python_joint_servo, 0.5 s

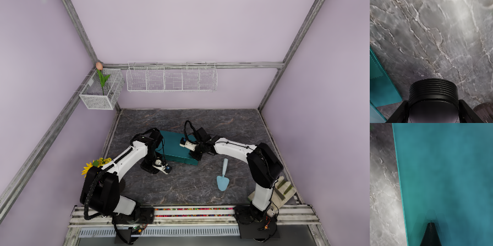R joints 40 107 71 -26 -14 -25, 312 12 71, 19 49 -85, 93 -36 0, 0. L joints -22 83 58 -65 -1 96, 220 219 97, -2 1 -100, -89 46 2, 58. Camera -122 51 900, 63 -1 -78, -1 -100 0
right.servo_j([0.706, 1.874, 1.231, -0.445, -0.250, -0.445])
right.gripper.move(0.000)
left.servo_j([-0.378, 1.457, 1.020, -1.140, -0.015, 1.667])
left.gripper.move(0.058)

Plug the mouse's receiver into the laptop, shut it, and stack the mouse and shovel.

right.servo_j([0.712, 1.981, 1.161, -0.324, -0.197, -0.419])
left.gripper.move(0.018)
